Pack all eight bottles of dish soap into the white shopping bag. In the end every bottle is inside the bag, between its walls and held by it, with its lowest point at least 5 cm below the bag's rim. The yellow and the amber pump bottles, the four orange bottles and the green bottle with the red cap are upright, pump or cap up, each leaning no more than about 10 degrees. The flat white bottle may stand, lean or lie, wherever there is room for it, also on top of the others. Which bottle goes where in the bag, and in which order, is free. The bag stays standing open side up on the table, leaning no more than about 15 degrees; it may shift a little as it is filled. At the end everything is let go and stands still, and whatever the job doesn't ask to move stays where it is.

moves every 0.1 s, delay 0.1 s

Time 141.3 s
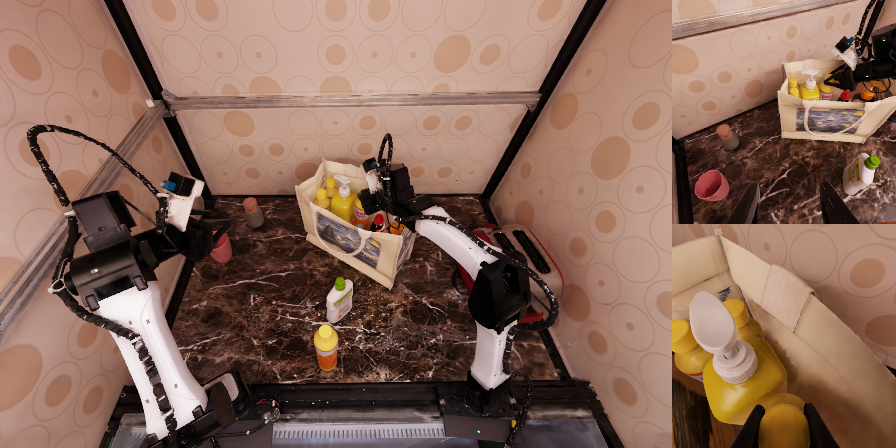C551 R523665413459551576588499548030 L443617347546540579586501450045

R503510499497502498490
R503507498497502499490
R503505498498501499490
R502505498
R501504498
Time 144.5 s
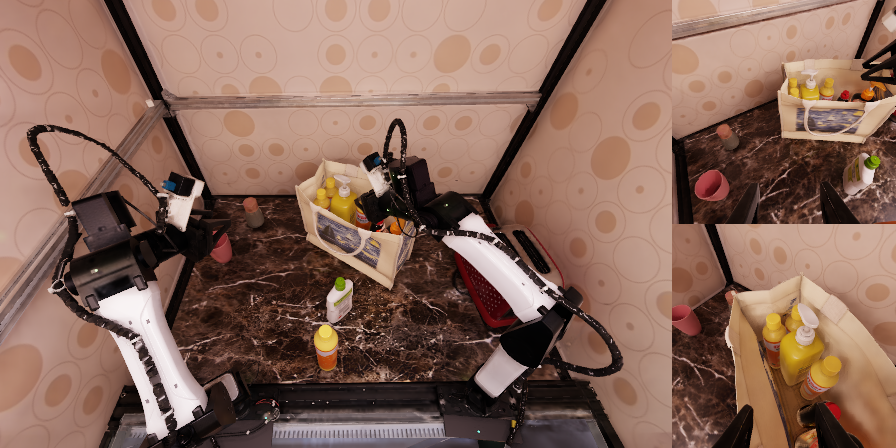C551 R519638382450552569581498559046 L443617347546540579586501450045

R491520453495491495500
R491523455495492494500
R490524455495492495500
R489523456496492496500
R490524457495492496500
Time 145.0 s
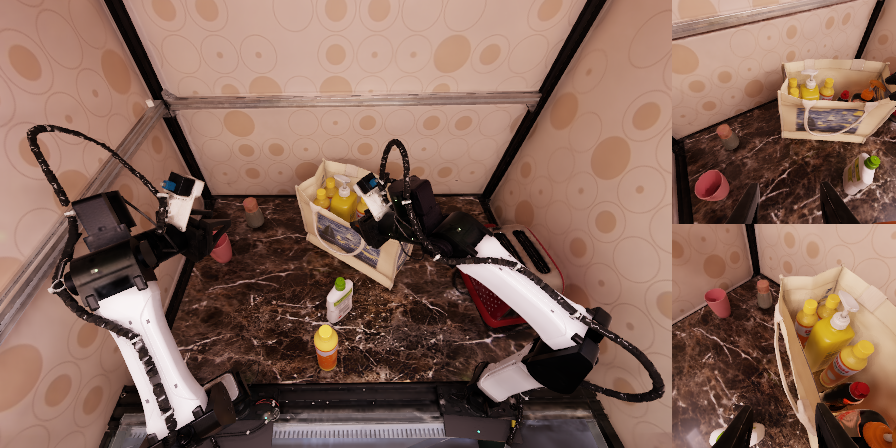C551 R515638360442554561572497570046 L443617347546540579586501450045

R491524458496492497500
R490525458496492497500
R490526458496493497500
R488525460497493498500
R488525461498493499500
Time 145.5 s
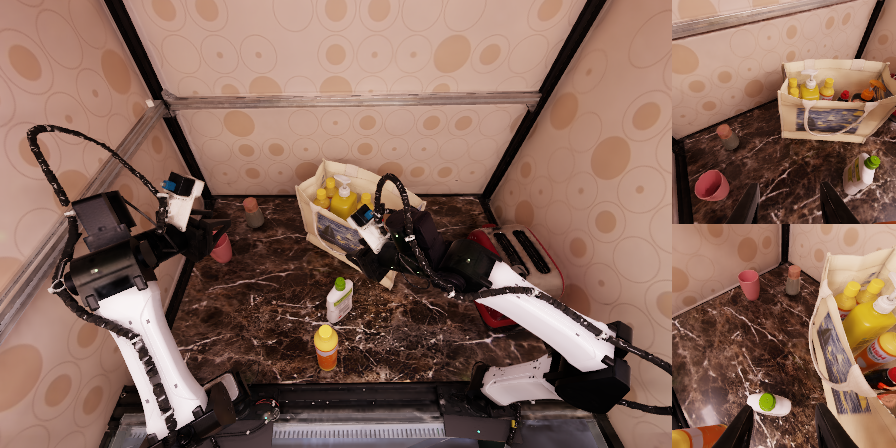C551 R511643342436556553562498578046 L443617347546540579586501450045

R489526462498493499500
R489525462498493499500
R488524462498493499500
R488525463498494499500
R488528463498494499500
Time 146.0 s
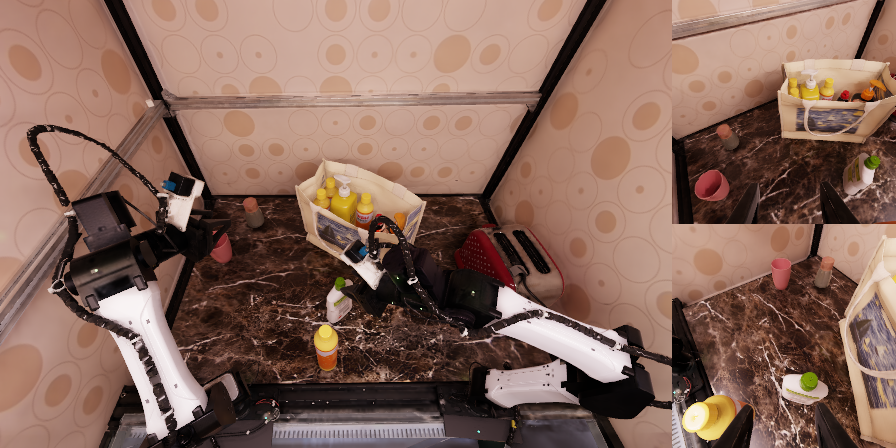C551 R508649325430556543552499585046 L443617347546540579586501450045

R489528465498494500500
R490527469499495500500
R492520480499497500500
R492518484499498500500
R493517486499498500500
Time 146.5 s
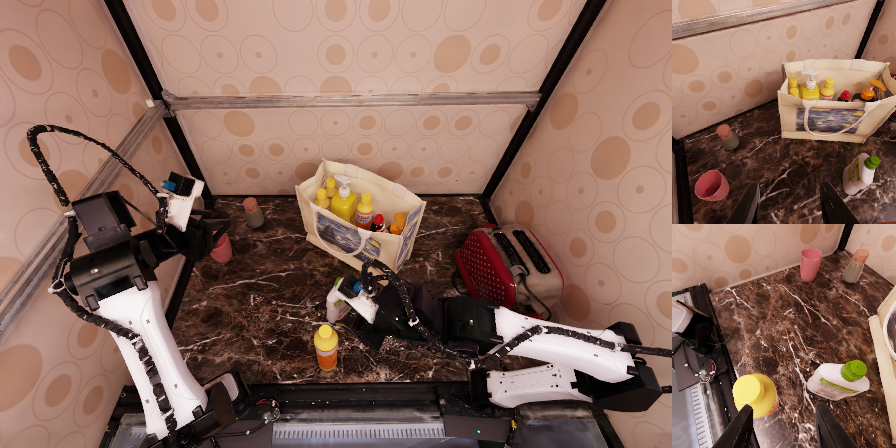C551 R505655313426556537545500589046 L443617347546540579586501450045

R493520485
R494519486500498498500
R495518489
R497516493
R497516494499500498500
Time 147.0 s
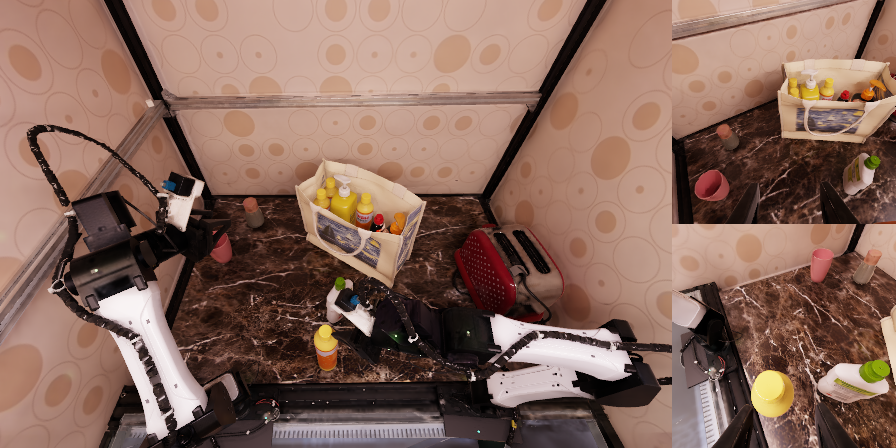C551 R503658308424555535542500591046 L443617347546540579586501450045

R497516494499499498500
R497517492
R497518491
R498517492
R498515495
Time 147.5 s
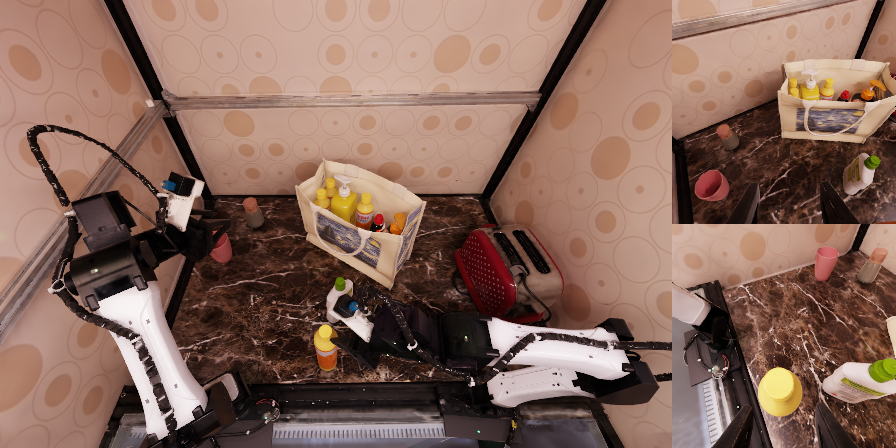C551 R502660306423555533541501591046 L443617347546540579586501450045

R499513498
R499513499
R499513498
R499513498
R500512498
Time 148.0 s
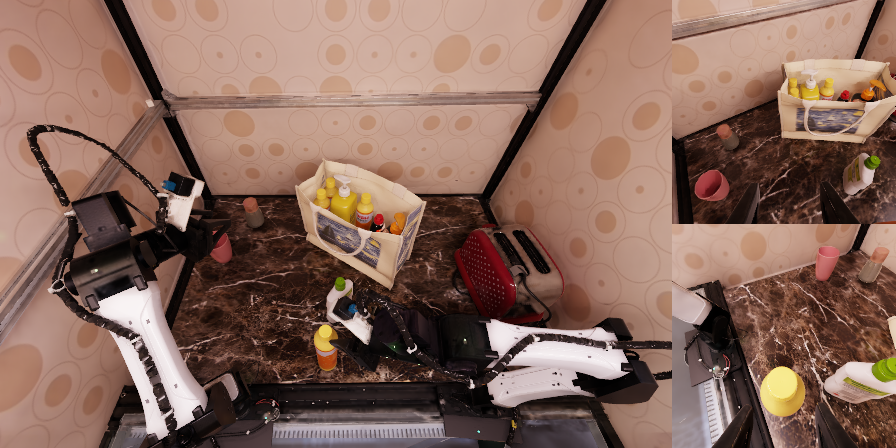C551 R502661305424555534541501591046 L443617347546540579586501450045

R499509499
R499506500
R499503500
R499503500
R499503500
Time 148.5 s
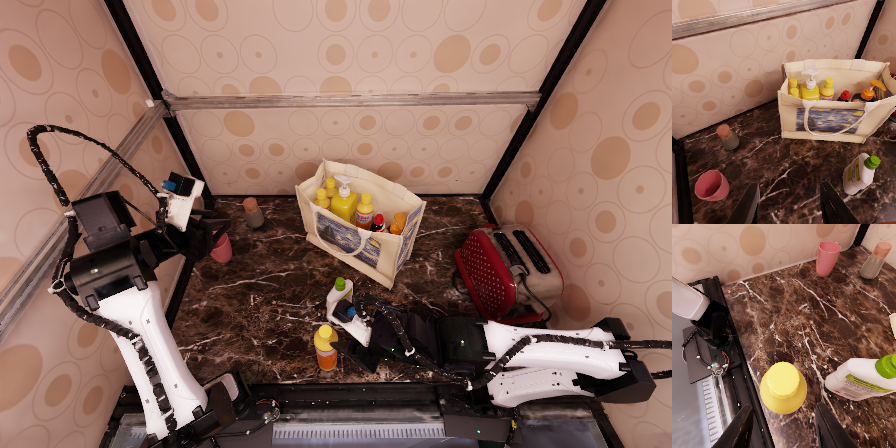C551 R502662305424556534541501591046 L443617347546540579586501450045

R499502500
hold
hold
hold
hold
R496504502500499500520
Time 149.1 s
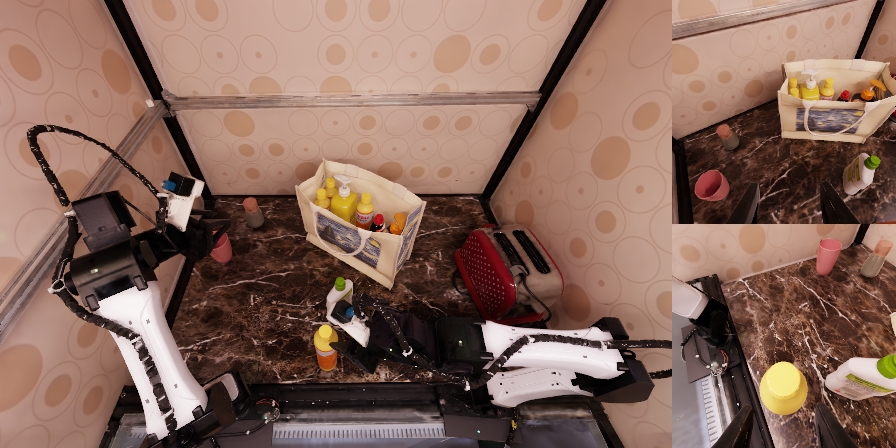C551 R502663305425557534541501591046 L443617347546540579586501450045

R491508504500498501520
R487512506501498500510
R485512506
R486507507
R489504506
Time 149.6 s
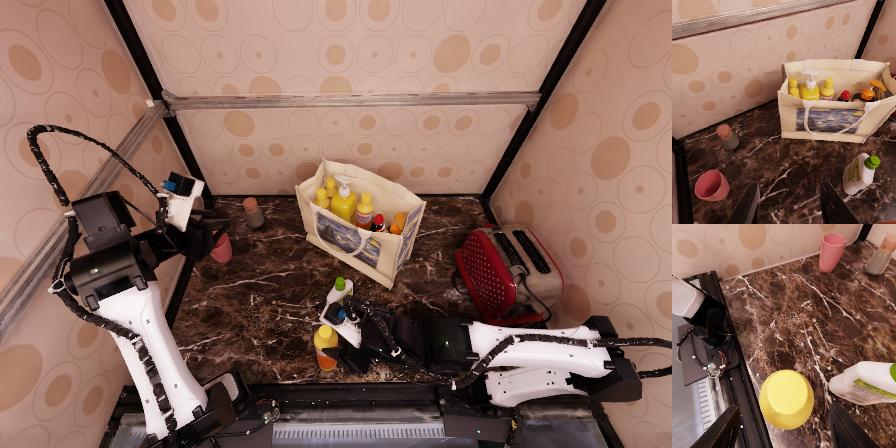C551 R498668306425557533541500591066 L443617347546540579586501450045

R492502505
R493503504
R493504505
R492505505
R493505505
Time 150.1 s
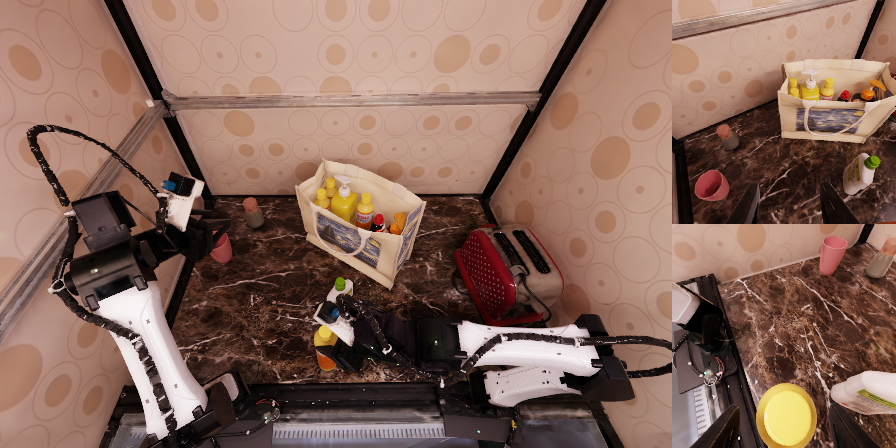C551 R495669307425556534541500591066 L443617347546540579586501450045

R495503503
R498501503
R499500502
R500500502
R500501502
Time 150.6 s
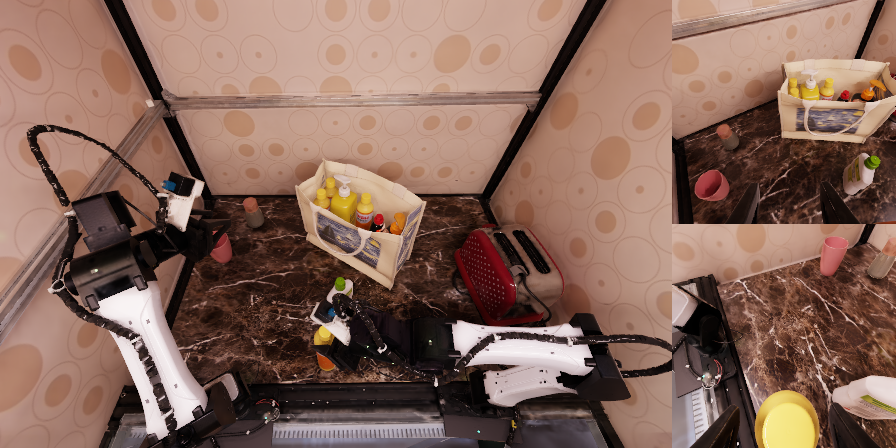C551 R494670308424556533541500591066 L443617347546540579586501450045

R500501502
hold
hold
hold
hold
hold
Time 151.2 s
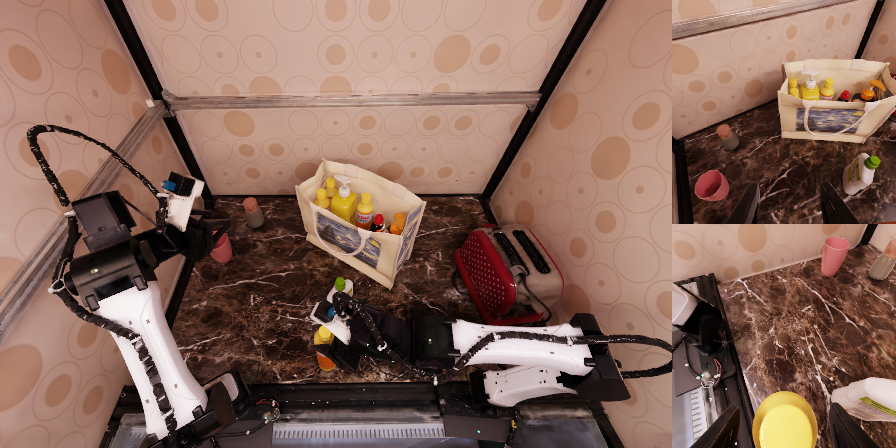C551 R494670308424556533539500592066 L443617347546540579586501450045

R500500500499501500460
R500500500499501500460
R500500501499501500460
R500500500500501500470
R500500500500501500471
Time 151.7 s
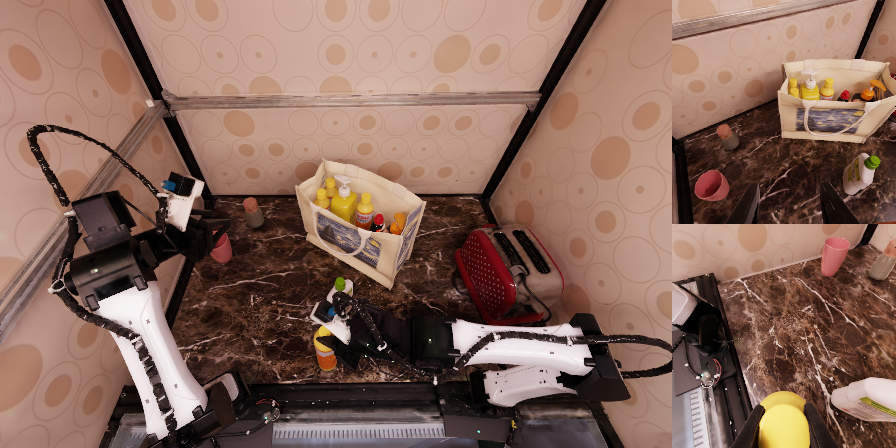C551 R494670308424556533539500592030 L443617347546540579586501450045

R500500500500501500471
R500500500499500500471
R496491501500500504490
R492482502502500507490
R492482502502500507490
R493482502502500507490
R493483502502500507490
R493483502502500507490
R493483502501500506490
R493483502502500506490
R493483501502500506490
R494483501501500506490
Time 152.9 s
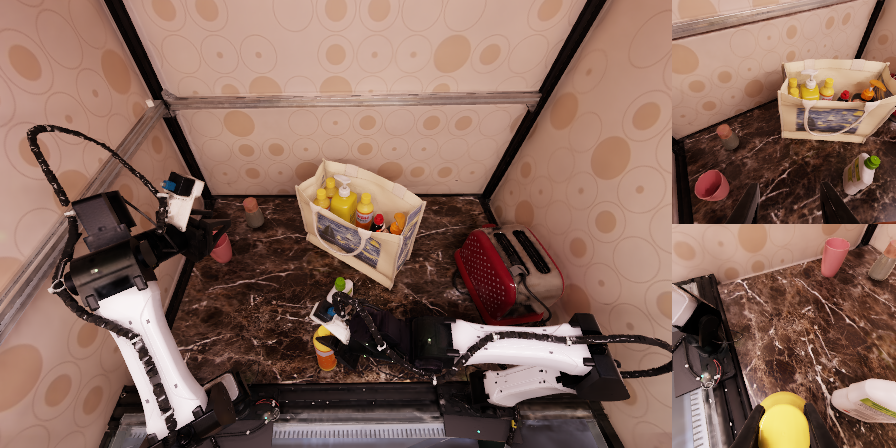C551 R493670309424556533540500592030 L443617347546540579586501450045

R494483501501500506490
R495484501501500506490
R495484501501500506490
R496484501501500506490
R496484501501500506490
R496486501501500505490
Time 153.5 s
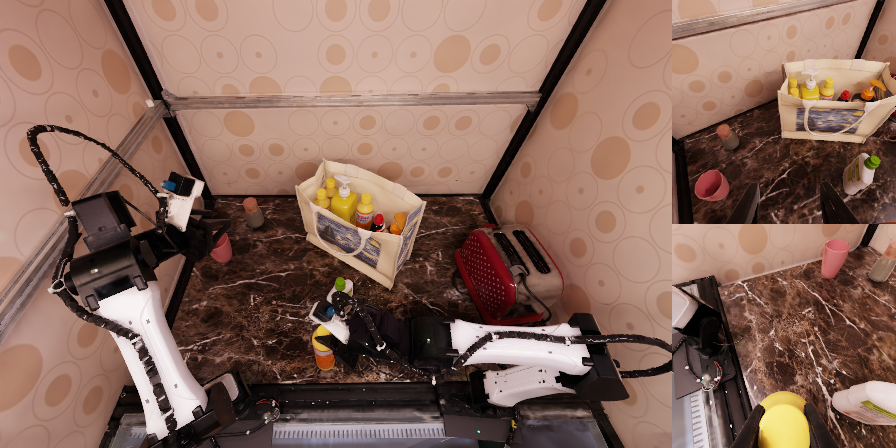C551 R493669309423555533540500592030 L443617347546540579586501450045

R497488501501500504490
R499491500
R501496500
R502499500
R502499500
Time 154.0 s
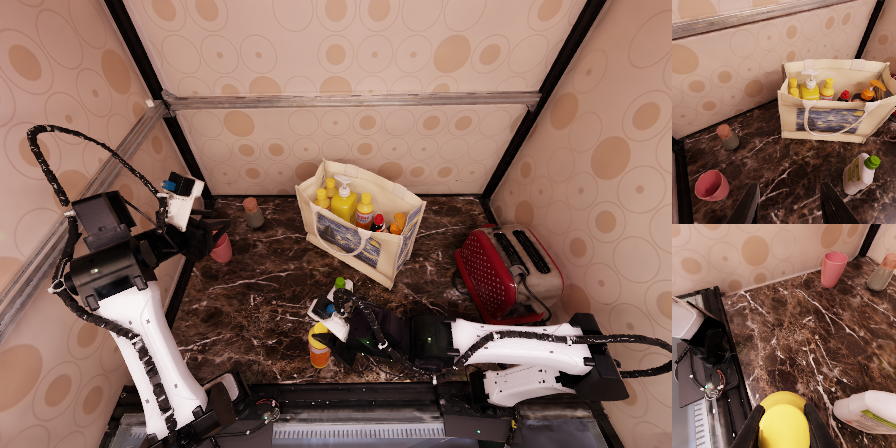C551 R491666309421552533540501592030 L443617347546540579586501450045

R502499500
R505492501499501499490
R508485501498501497490
R511469504498502497490
R513459507498502498490
R516451512498503498490
R519451515499503497490
R520452518499503497490
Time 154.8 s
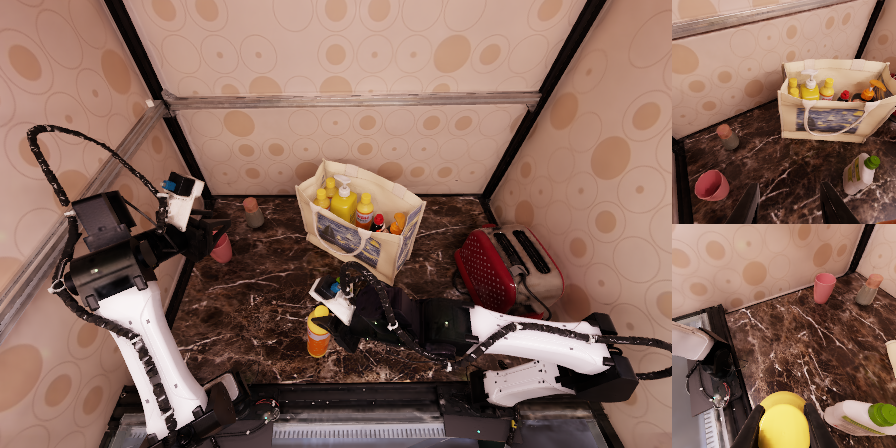C551 R493644313420547536542503590030 L443617347546540579586501450045

R519457519499503496490
R517464522499502495490
R514469523500502495490
R513473525501502495490
R512473526502502495490
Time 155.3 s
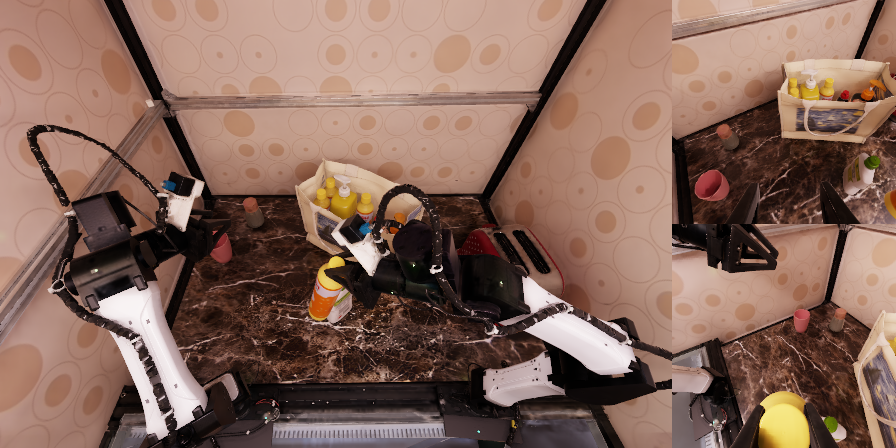C551 R500618323418539543548504588030 L443617347546540579586501450045

R513472530503502497490
R513471533505502498490
R514472537507502499490
R513473539508502499490
R512476543510503499490
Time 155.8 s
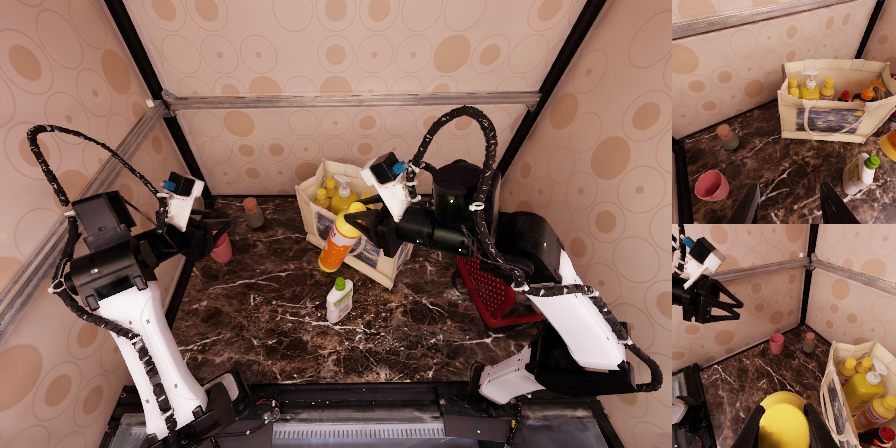C551 R511595339421527555557498582030 L443617347546540579586501450045

R511478546511503499490
R508489545510502498490
R506497543509502497490
R502502539508501496490
R498509539506500496490
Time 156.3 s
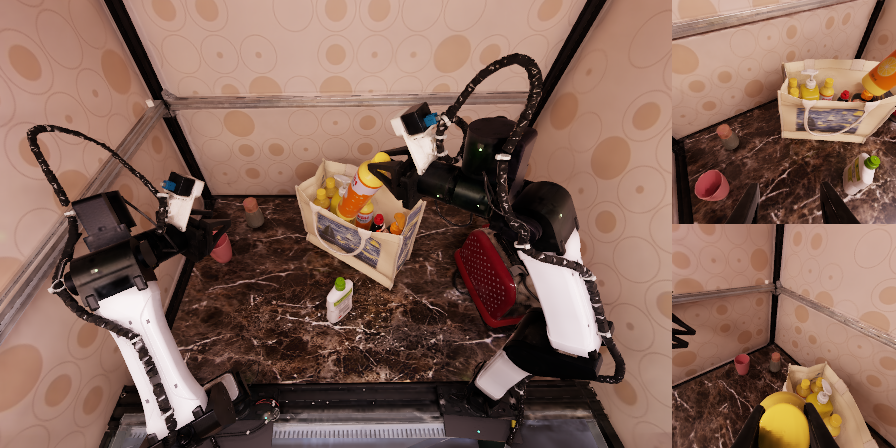C551 R521587356427519566565487575030 L443617347546540579586501450045

R496514542504500496490
R496518542503500496490
R492526539500499496490
R488531534498498496490
R486531528497497496490
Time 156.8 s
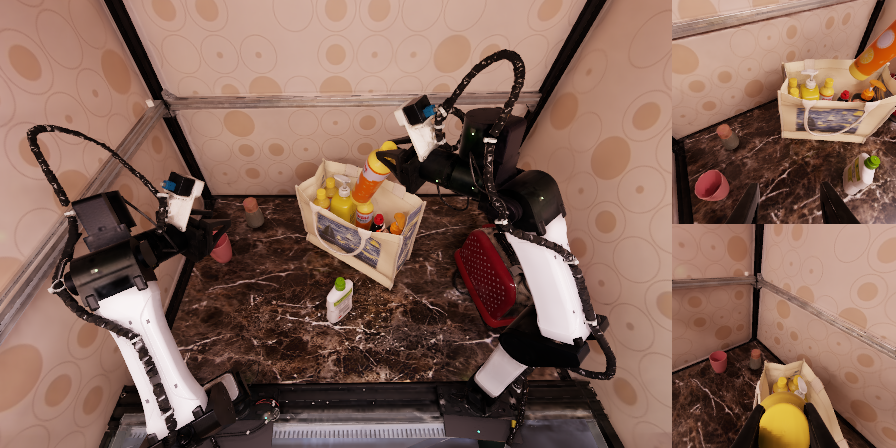C551 R525593369432522570568483571030 L443617347546540579586501450045

R487526522497497497490
R488517517499497499490
R489515516499498499490
R490516515
R490517515499498499490
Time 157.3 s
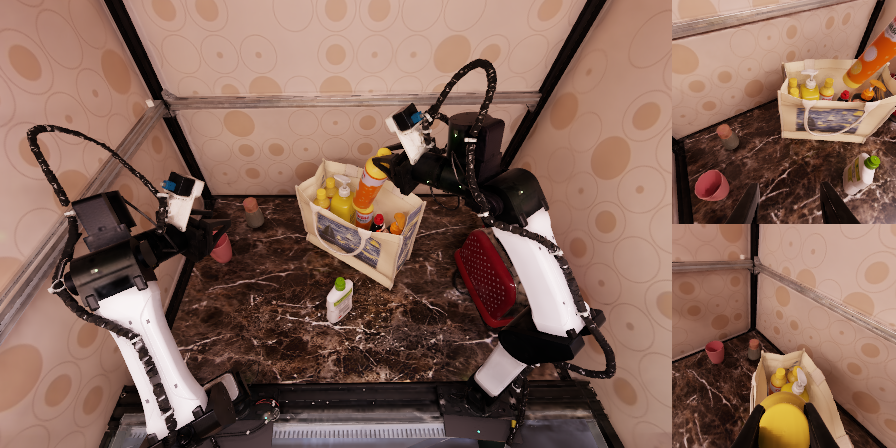C551 R524598373433526569567484572030 L443617347546540579586501450045

R491518515498498498490
R493515512
R493514511498498499490
R492516512498498499490
R491515511498498499490
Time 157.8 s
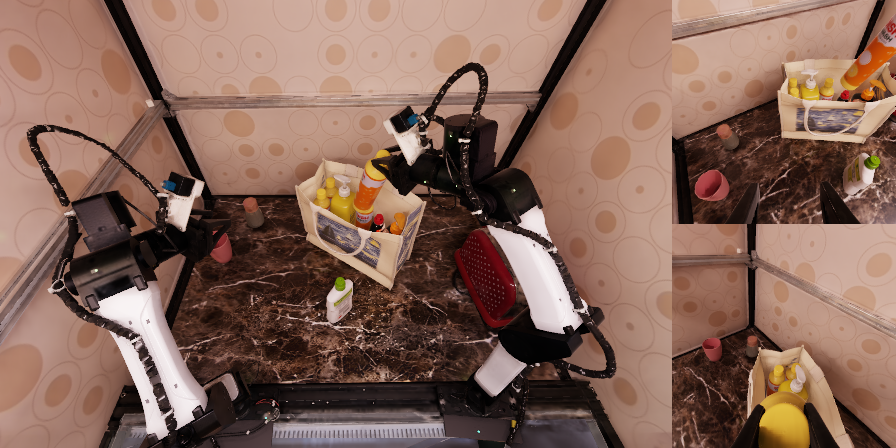C551 R524601375434528569568484572030 L443617347546540579586501450045

R491515510498498499490
R491512509
R491512509
R491512508
R491512508
R492511508
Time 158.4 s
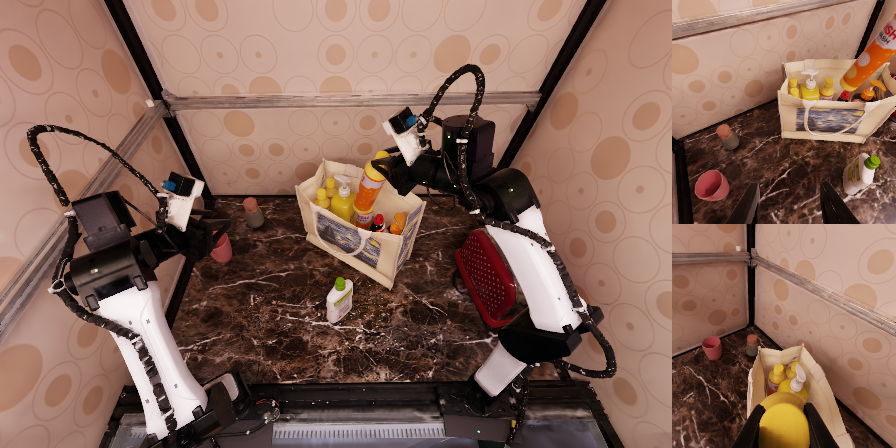C551 R524602376434529569568484572030 L443617347546540579586501450045

R494507506
R496502504
hold
R501497499
R501497499
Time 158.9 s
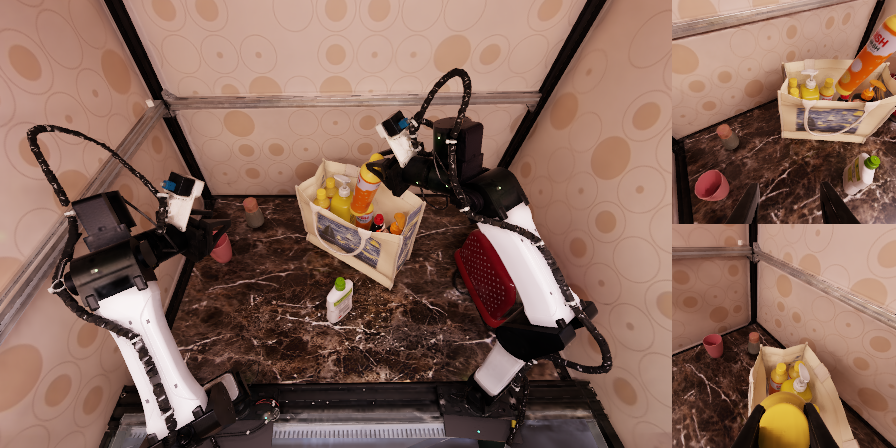C551 R522605378433530567566485573030 L443617347546540579586501450045

R501498499
R501499498
R501499498
R500505503
R499510507499499499490
R498523513497499498490
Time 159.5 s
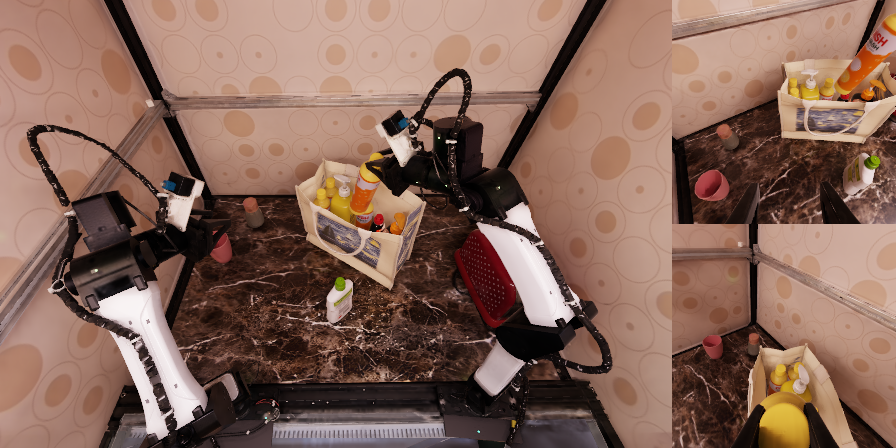C551 R522606378432530567566485573030 L443617347546540579586501450045

R499531516495499498490
R498526514496499498490
R497529513494499499490
R495528513495499499490
R494530514494499500490
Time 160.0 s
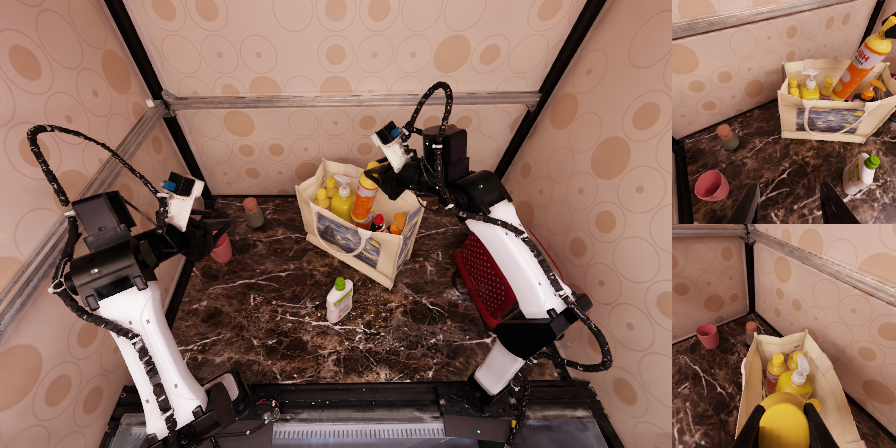C551 R522617385434536565566487574030 L443617347546540579586501450045

R493537515492500499490
R493542517491500499490
R493539515492500500490
R492542514491500500490
R492542514491500500490
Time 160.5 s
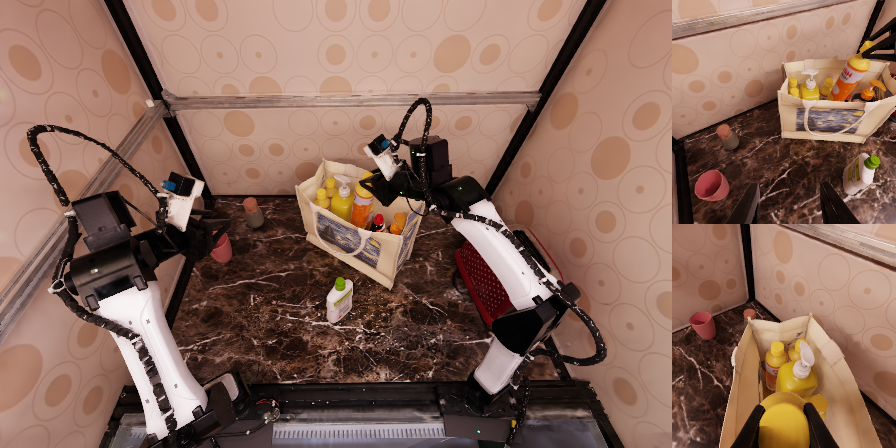C551 R520630390435542563566491575030 L443617347546540579586501450045

R492537512492500501490
R493540511492500500490
R493543511491501500490
R494540509491501500490
R494543510491501500490
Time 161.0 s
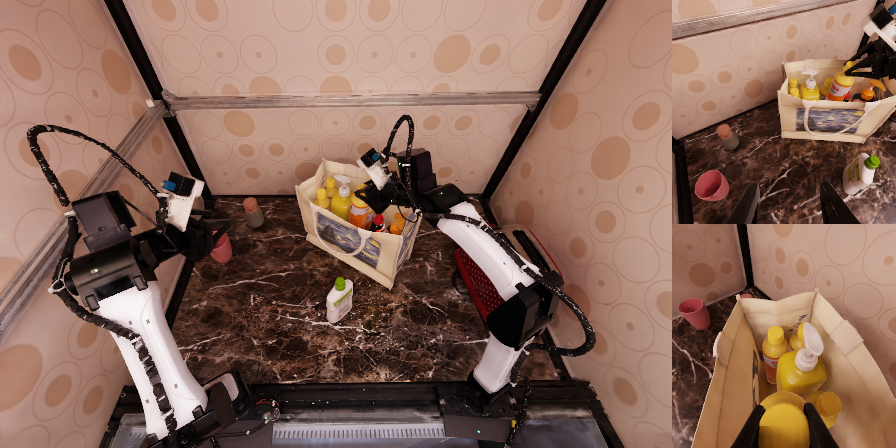C551 R518646396436548560566495575030 L443617347546540579586501450045

R495543509492501499490
R496539507493501500490
R496534506493501500490
R497529504494501500490
R497524503494501500490
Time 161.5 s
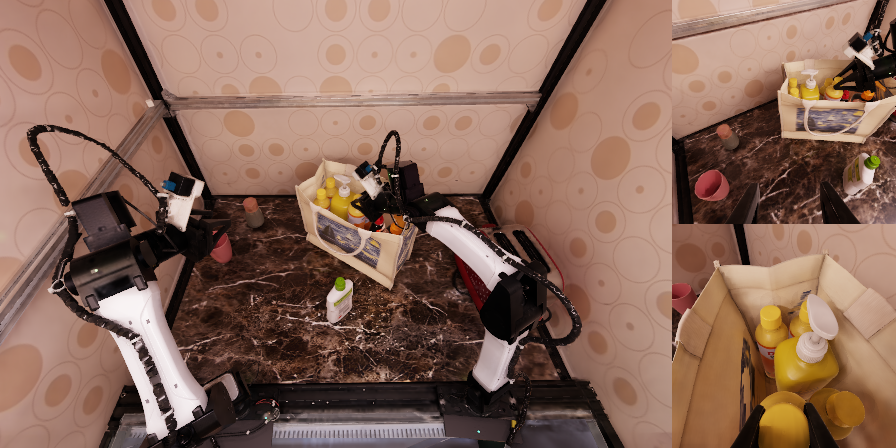C551 R517658399437551558566497575030 L443617347546540579586501450045

R498522502494501500490
R499520501494501500490
R500520499494501499490
R500520499494501499490
R500521499494501499490
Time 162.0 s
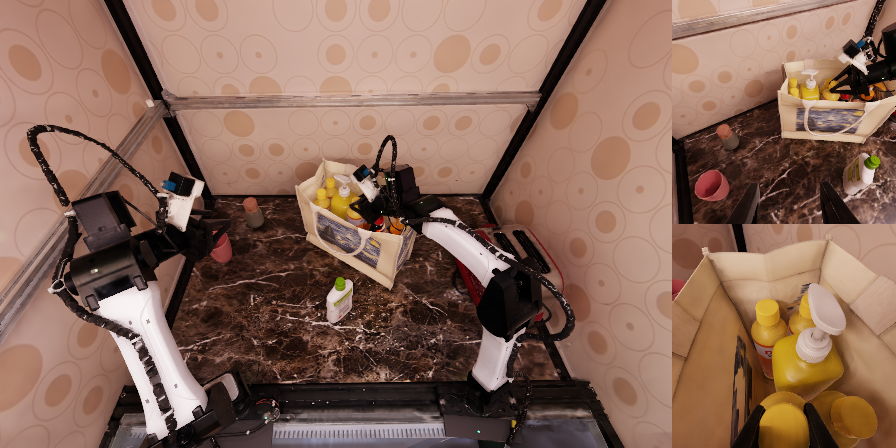C551 R516662400437552558566497575030 L443617347546540579586501450045

R500522500493502499490
R500522500493502499490
R500519499494502499490
R501516498494501499490
R501513498495501499490
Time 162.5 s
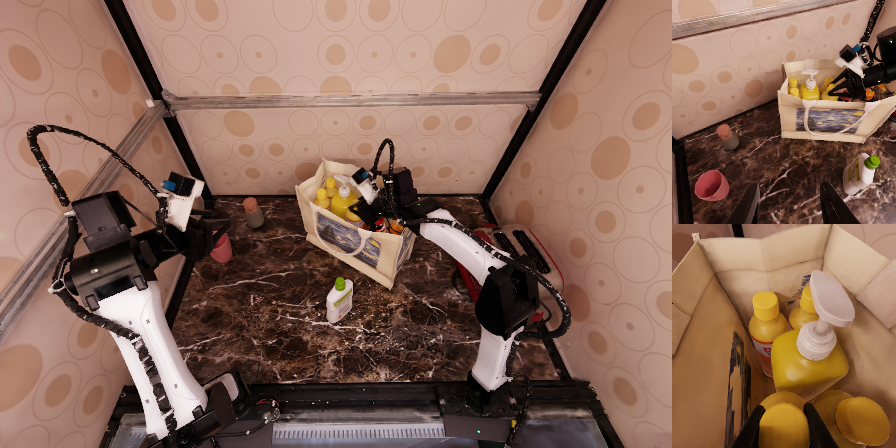C551 R515665401437553557567498575030 L443617347546540579586501450045

R501512498495501499490
R501512498495501499490
R501512498495501499490
R501511498495501499490
R501509497495501499490
R502507497496501499490
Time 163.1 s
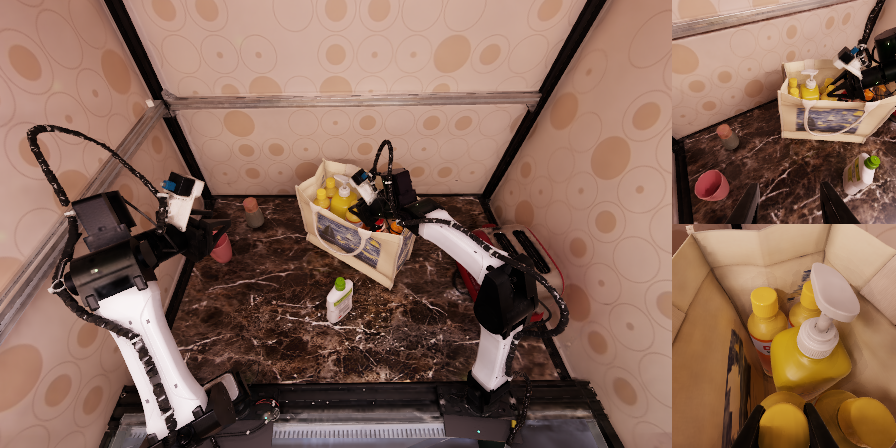C551 R515667401438554557567499574030 L443617347546540579586501450045

R502504496497501499490
R502503496
R502503497
R501502497
R501500498
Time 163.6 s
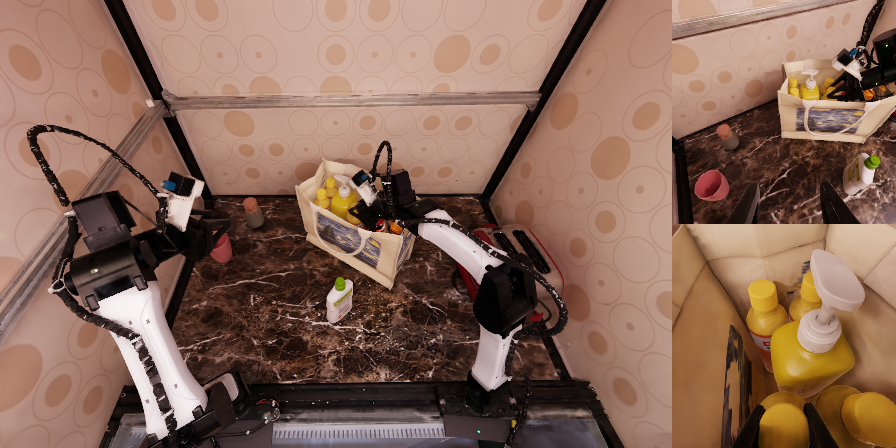C551 R516668401439556556568500574030 L443617347546540579586501450045

hold
hold
R500498499
R500498499
R500498500500500500518 L500500500500500500532
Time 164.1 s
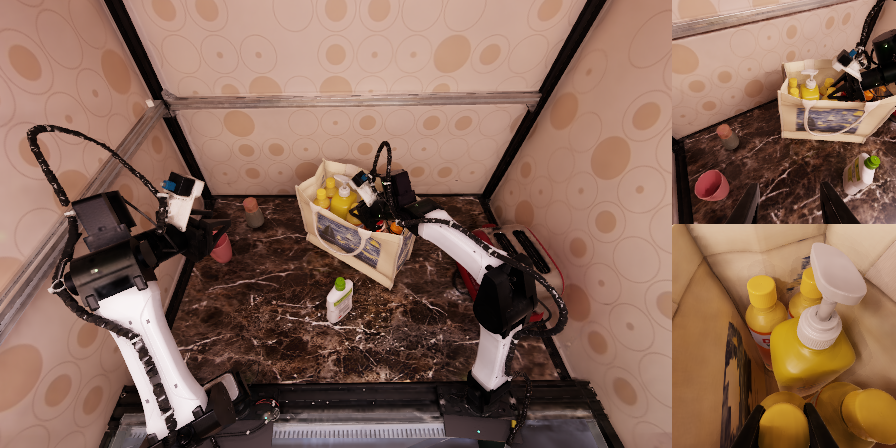C551 R516668400439556556568501574030 L443617347546540579586501450045

R500498500500500500518 L500500500500500500532
R500497500501500501516 L500500500500500500517
R501504497
R502512495495500497500
R502518495493500497500
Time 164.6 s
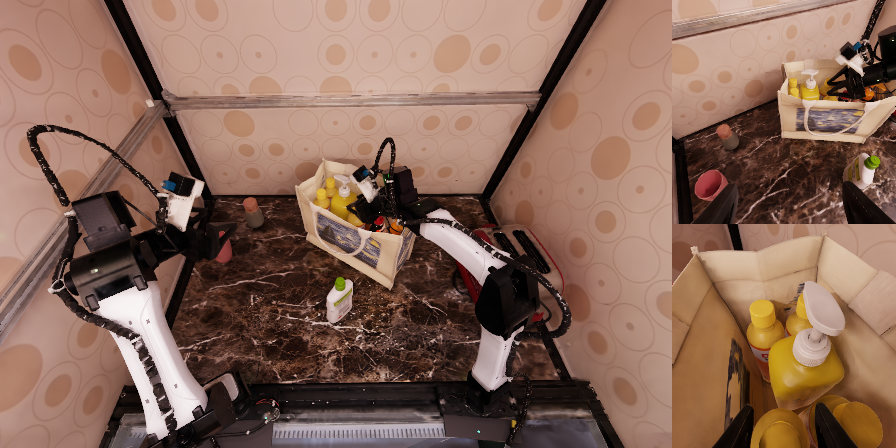C551 R515663402437550559568498573046 L443617347546540579586501450076

R507518491492500495500 L506504499
R510515488491500495500 L512508498
R513504485493499496500 L521516497499499501500
R515490485496499497500 L526518497501497501500
R518477485 L526520499502495502500
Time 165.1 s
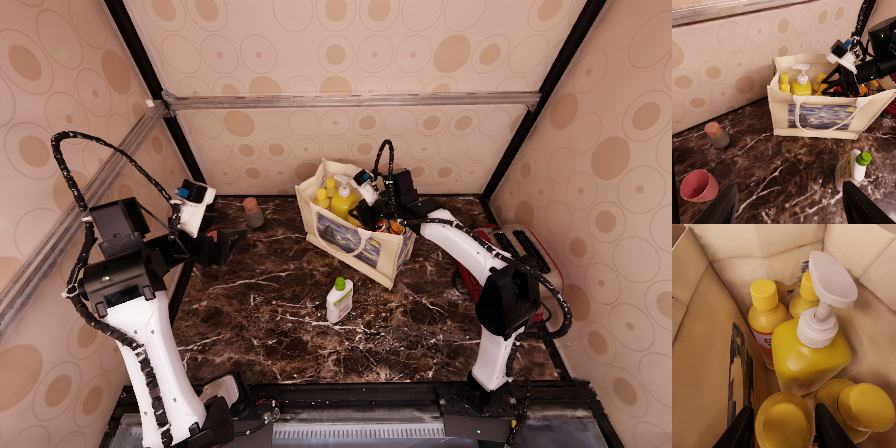C551 R518666399439557555568501573046 L451623345550542576584498446076

R519469485 L523520503503492501500
R515475487 L512512508503490501500
R517476486499499498500 L509512511504489500500
R519477483498500497500 L510511511505489500500
R519480484498500497500 L511513510504490499500
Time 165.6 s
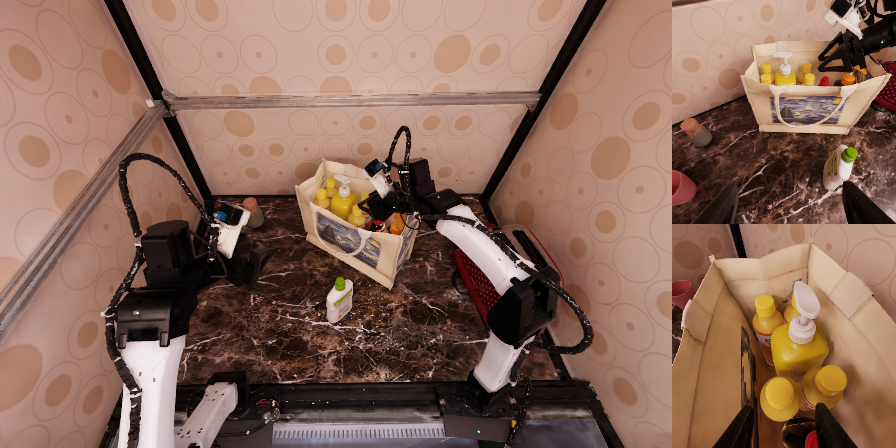C551 R524653395439556557569501572046 L463633341549543576584499446076

R523476482 L510510509504490499500
R526476480500500498500 L509508509506489499500
R527476479 L512510507506490498500
R529478476500500498500 L513512506506490498500
R530479475500500499500 L513510507506489497500
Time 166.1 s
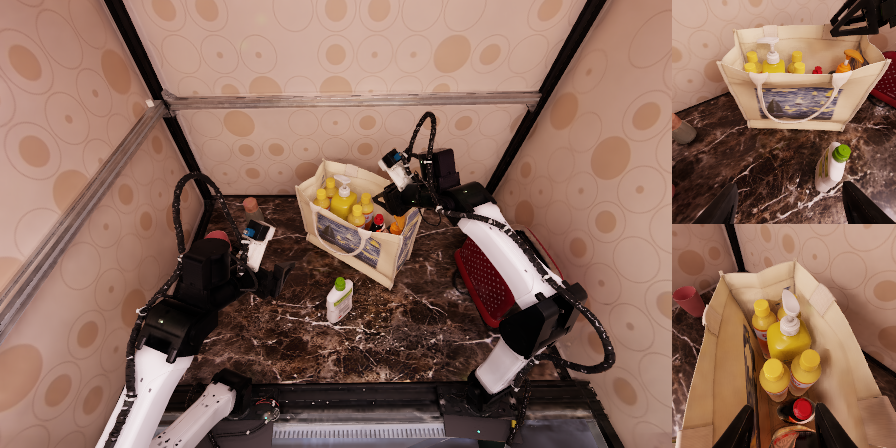C551 R533642390441554560571500570046 L472642340548544575584499446076

R530483474 L513509508506489497500
R531487474499500499500 L515511507506488496500
R531492473498500499500 L516512506507487496500
R531495474498500499500 L516512505507488495500
R532499473497501499500 L516512506508487495500
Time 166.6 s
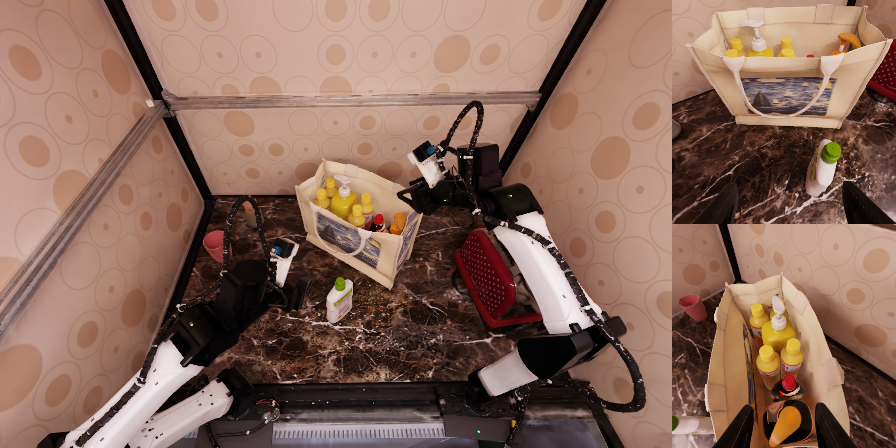C551 R546629381442550565574498567046 L482653338546545577585501448076

R531502473497501499500 L518512506508486494500
R530504474496500499500 L520513504508486493500
R530504474496500500500 L521517505507486494500
R530504474497500500500 L520519506507485493500
R529506473497500501500 L520517505507485493500
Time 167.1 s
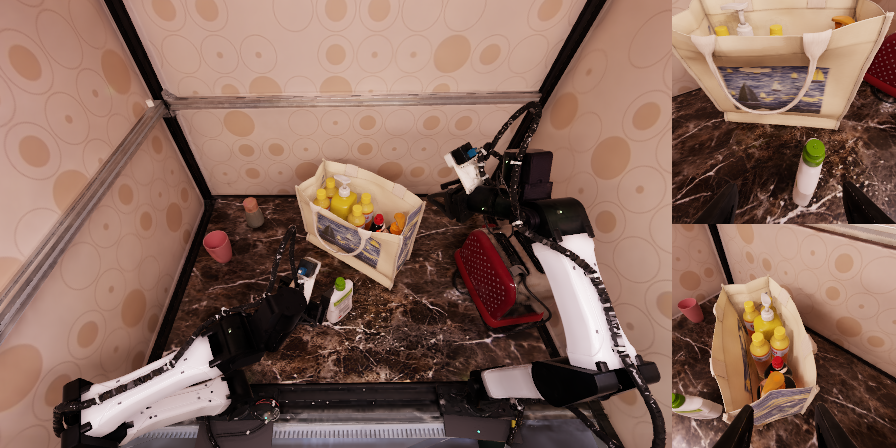C551 R561623371445546570578498563046 L493664335542542581588503453076

R528505472497501501500 L518514505507486492500
R528505472497501501500 L515511506507487492500
R526505473497500501500 L512508506507488492500
R525507474497500502500 L509505506506489493500
R522508475497500502500 L506503505505491494500
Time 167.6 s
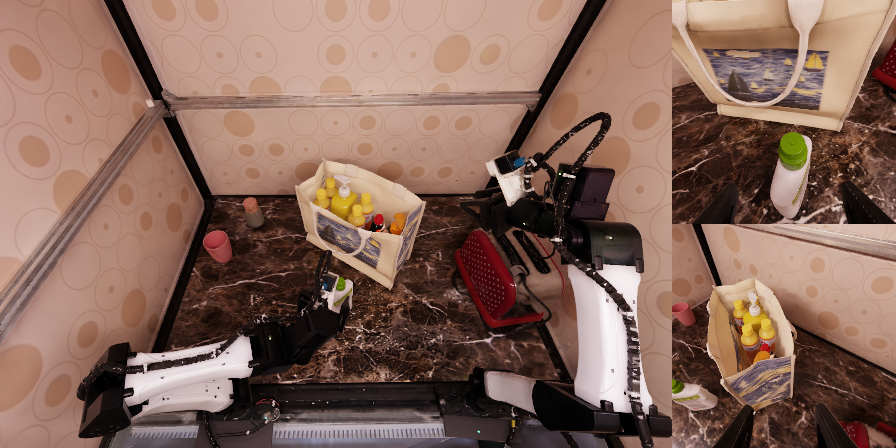C551 R577618359451542577583497555046 L502676335534539586592504462076

R518509478497500502500 L503501504504492494500
R510510483496498502500 L501500504504494495500
R507511487496497503500 L500499503503495496500
R507511490495497503500 L498498503503496497500
R507510491496498502500 L498497502503496498500
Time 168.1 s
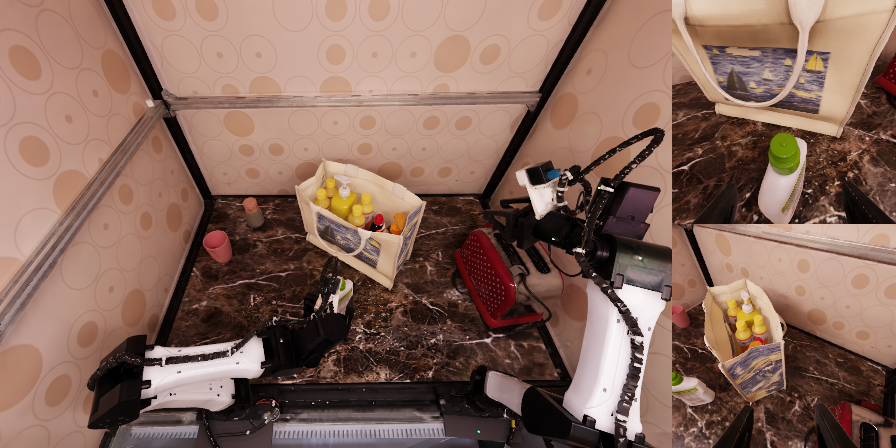C551 R585616352454539580586498551046 L503677336532536588594501465076

R504508491497498502500 L498498502503496499500
R503506492498498502500 L497499502502496499500
R501505494498498502500 L497500502502497499500
R501506495498498502500 L498500501
R502506495497498502500
